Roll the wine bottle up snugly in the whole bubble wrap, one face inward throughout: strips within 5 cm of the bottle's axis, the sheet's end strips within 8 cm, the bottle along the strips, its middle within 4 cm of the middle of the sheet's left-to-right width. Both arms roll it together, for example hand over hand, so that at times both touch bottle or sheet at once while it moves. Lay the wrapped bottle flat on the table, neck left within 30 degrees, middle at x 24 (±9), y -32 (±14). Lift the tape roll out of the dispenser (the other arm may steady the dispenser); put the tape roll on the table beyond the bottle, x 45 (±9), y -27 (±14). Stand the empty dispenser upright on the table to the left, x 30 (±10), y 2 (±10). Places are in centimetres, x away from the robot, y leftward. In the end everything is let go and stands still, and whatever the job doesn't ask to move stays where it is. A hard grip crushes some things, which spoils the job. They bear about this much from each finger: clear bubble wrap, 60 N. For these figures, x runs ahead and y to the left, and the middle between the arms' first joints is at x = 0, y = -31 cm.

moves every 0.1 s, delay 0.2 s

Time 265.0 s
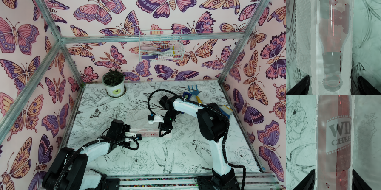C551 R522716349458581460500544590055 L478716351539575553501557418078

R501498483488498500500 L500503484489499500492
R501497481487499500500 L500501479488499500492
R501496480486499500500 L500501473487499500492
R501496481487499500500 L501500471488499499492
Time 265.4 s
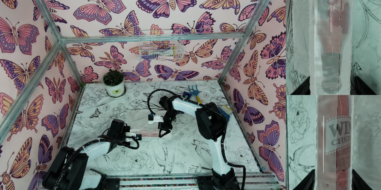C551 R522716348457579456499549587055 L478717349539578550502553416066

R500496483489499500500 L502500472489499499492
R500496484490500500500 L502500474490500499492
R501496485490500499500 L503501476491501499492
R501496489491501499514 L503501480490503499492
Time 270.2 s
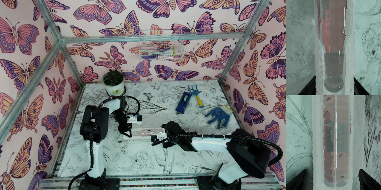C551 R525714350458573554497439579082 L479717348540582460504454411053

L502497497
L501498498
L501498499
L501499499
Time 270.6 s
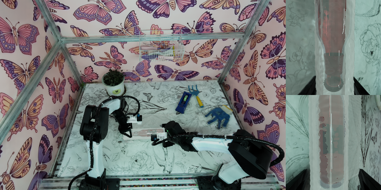C551 R525713350457571555498438578082 L479716348541581459504453412053

L500499499
R499501502
R497501504500500501500
R497504505
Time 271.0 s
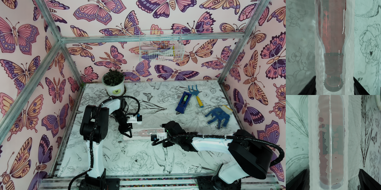C551 R524713350457571555497438578082 L479716348542581458504453412053

R497507506
R497510506499500500495 L499498500500501500500
R497511505498500499495 L499498499499501500500
R499511502495501498492 L499498497497501500500
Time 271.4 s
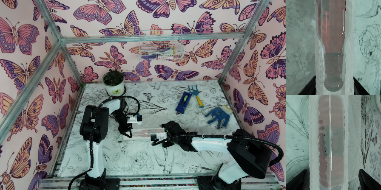C551 R524713350456571555497438579082 L479716347542581458504453412053

R500511501494501498492 L500498495495501500500
R501509495491502498492 L500497492493501500500
R503508491489502498492 L500496488491500500500
R504506488488502498492 L501497484489500500500
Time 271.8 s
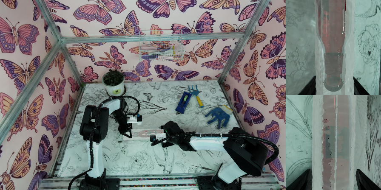C551 R523716349456574551496441581072 L479716347542580457504451413053

R504505484488502498492 L502498481488501499500
R505504481488503498492 L502499480488501499500
R507505480487504498492 L502502479488502499500
R506507480486503498492 L502504480489502499500
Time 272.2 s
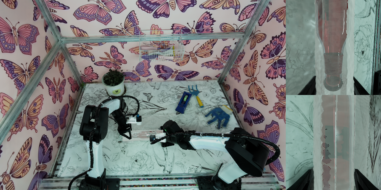C551 R522715347455576547496446584066 L479714343542577452506445416053

R507507482487502498495 L502504481489502498500
R506508484486502497495 L501502487491502498515
R507508486486501497506 L501500491492503498515
R506508489484501497506 L497496501497503500524
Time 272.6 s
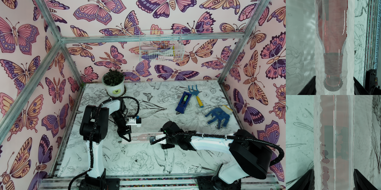C551 R522715343455579541496453588064 L479713339542573447506439421056

R503505494484500498500 L491494509501503502515
R503505497483500498506 L487494520510502504508
R502505499483500498500 L484495525517502504500
R502505499483500498500 L483495526523501505500
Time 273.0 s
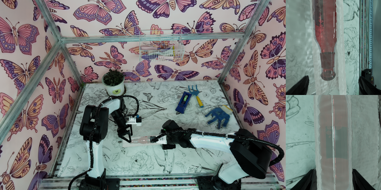C551 R523716340456585531495464593060 L480709339545570445502438422082

R502505498482500499500 L483497528528501506500
R502505498482500499500 L486504524530501507500
R503504498482500499500 L487511520529501508500
R503505497482499498500 L488516519529500508500
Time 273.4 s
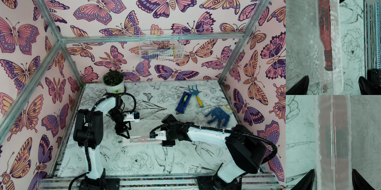C551 R523716342457588519496477597059 L478702343547579461501454411082

R503505497482499498506 L490516521529499508500
R503505497482499498500 L491515522530498508500
R503505496482499499500 L493513524531497508500
R504505496481499499500 L494512524531497507500
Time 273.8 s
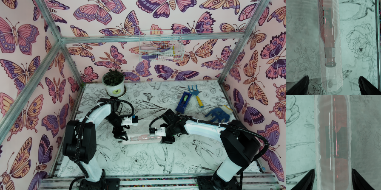C551 R523716343457590507497491600059 L476701342547586480501477403082

R504504495481499499500 L494511526532496507500
R504504495481499499500 L495510528532495507500
R504504494481499498500 L495508529533495507500
R504504494481499498500 L496506531533494506500
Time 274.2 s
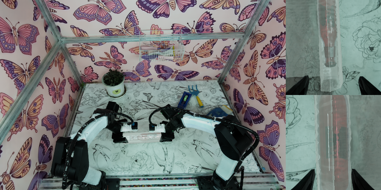C551 R523715344457590495498504600058 L476703340546589501500502400082

R504503495480499499500 L497505533533493505500
R505503494480499499500 L498505535533493504500
R505502494480499499500 L500505537532493503500
R505502494480499499500 L501504539531492503500
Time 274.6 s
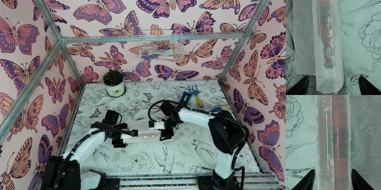C551 R522716346458589483498518598058 L476705338545586522499526403082

R504501495481499499500 L502502540530492502500
R504501496482499500500 L502501539527492502500
R504502496483499500500 L501499538524491501500
R505502494485499500500 L500494536520491501500
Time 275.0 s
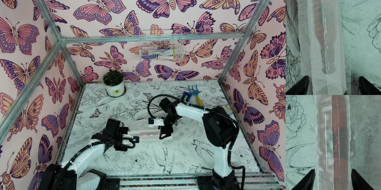C551 R522715347458586471498531595058 L477711340544581538497544410082

R504503494487500500500 L499494533516491500500
R504504495489500499500 L499496530514492501500
R504504495490500499500 L498499526511492501500
R504505496491500499500 L498502522509492502500
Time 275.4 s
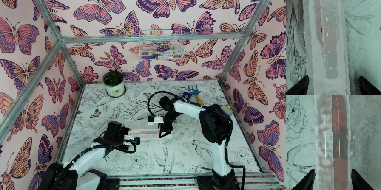C551 R522715348458584465498538593058 L478712343544576547498553415082

R504505497492500500500 L497502521508492502500
R504505497493500500500 L497501521508492501500
R504505496493500500500 L496499522507492501500
R504505496493500499500 L495498522507492501500
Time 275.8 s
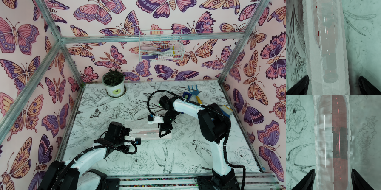C551 R522715349458583463497540592058 L479713343544576548497555416082

R504505496493500499500 L495497521507492501500
R504505496494501499500 L495497521507492501500
R504505495494501500500 L496497521507492501500
R504505495494501499500 L496496519507493501500
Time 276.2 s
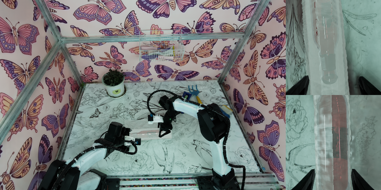C551 R521715349458583462497541591058 L479714343544576548497555416082

R504505495495500499500 L497495516507494501500
R504505495496500498500 L498493513506496500500
R504505494497500497500 L500494510505498499500
R504505494498500497500 L501496505503500499500
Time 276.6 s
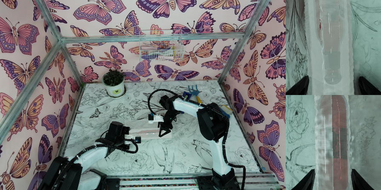C551 R521715350456581460497543590058 L477714346540575553501557418082

R504505495498500497500 L501498502
R504505495498500497500 L501498501
R504505495498500497500 L501498501
R504505495498500497500 L501498501
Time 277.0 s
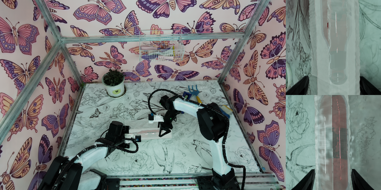C551 R521715350456580460497543590058 L477714348540574555502559419082

R504505496498500497500 L502498501
R504505496498500497500 L502498501
R504504497499500497500 L502498501
R503502500500500498506 L501498501
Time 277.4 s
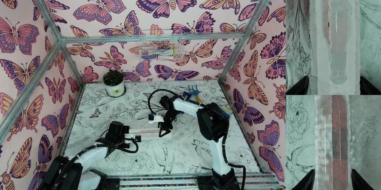C551 R522716349456580459497545589058 L477714348540573555502559419082

R502499502 L501498501
R501498503 L501498501
R501499502 L501498501
R501498502 L501498501
